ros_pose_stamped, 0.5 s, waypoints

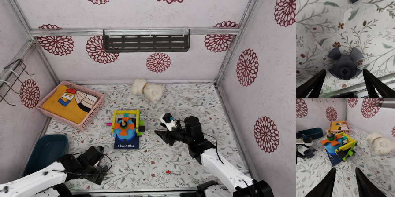R 280 -116 185, 53 76 -37, 82 -57 1, 44. L 131 203 33, 23 -8 -97, -40 -92 -2, 87. Camera -136 -55 900, 65 -1 -76, -2 -100 0
right_pose: {position: {x: 0.2801, y: -0.1159, z: 0.1851}, orientation: {x: -0.732, y: -0.386, z: -0.498, w: 0.258}}
right_gripper: {position: 0.0443}
left_pose: {position: {x: 0.1306, y: 0.2027, z: 0.0334}, orientation: {x: 0.972, y: -0.204, z: 0.119, w: 0.014}}
left_gripper: {position: 0.0866}

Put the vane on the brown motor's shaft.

right_pose: {position: {x: 0.2803, y: -0.1161, z: 0.1852}, orientation: {x: -0.732, y: -0.386, z: -0.499, w: 0.258}}
right_gripper: {position: 0.0447}
left_pose: {position: {x: 0.1381, y: 0.1986, z: 0.0139}, orientation: {x: 0.970, y: -0.208, z: 0.122, w: 0.024}}
left_gripper: {position: 0.0874}
